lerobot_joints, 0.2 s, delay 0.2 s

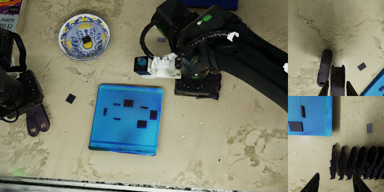R joints 41 110 87 -62 1 -45, 289 -60 80, 5 4 -100, 100 -8 5, 55. L joints -2 79 49 -51 5 -28, 247 281 63, 12 -10 -99, 42 -89 14, 26. Camera 3 2 860, 31 4 -95, 1 -100 -4
{"right_j1.pos": 41.2, "right_j2.pos": 110.4, "right_j3.pos": 86.8, "right_j4.pos": -62.1, "right_j5.pos": 1.3, "right_j6.pos": -45.3, "right_grip.pos": 59, "left_j1.pos": -1.6, "left_j2.pos": 79.5, "left_j3.pos": 48.5, "left_j4.pos": -50.9, "left_j5.pos": 5.4, "left_j6.pos": -27.7, "left_grip.pos": 29}

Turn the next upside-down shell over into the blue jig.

{"right_j1.pos": 40.3, "right_j2.pos": 93.8, "right_j3.pos": 69.4, "right_j4.pos": -44.2, "right_j5.pos": -1.7, "right_j6.pos": -58.3, "right_grip.pos": 61, "left_j1.pos": -5.9, "left_j2.pos": 67.9, "left_j3.pos": 39.7, "left_j4.pos": -35.9, "left_j5.pos": 19.1, "left_j6.pos": -40.0, "left_grip.pos": 0}
